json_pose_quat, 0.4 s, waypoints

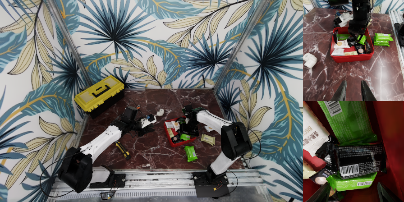R 258 -200 51, -11 7 -99, -19 -98 -5, 73. L 251 42 173, 12 -83 -55, -99 -16 2, 22. Camera -109 70 895, 62 -3 -78, -2 -100 2
{"right": {"position": [0.258, -0.200, 0.051], "rotation": [0.031, -0.994, 0.092, 0.058], "gripper": 0.073}, "left": {"position": [0.251, 0.042, 0.173], "rotation": [0.316, 0.672, -0.566, 0.357], "gripper": 0.022}}

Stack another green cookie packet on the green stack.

{"right": {"position": [0.259, -0.197, 0.034], "rotation": [0.028, -0.994, 0.092, 0.048], "gripper": 0.074}, "left": {"rotation": [0.316, 0.671, -0.567, 0.358]}}
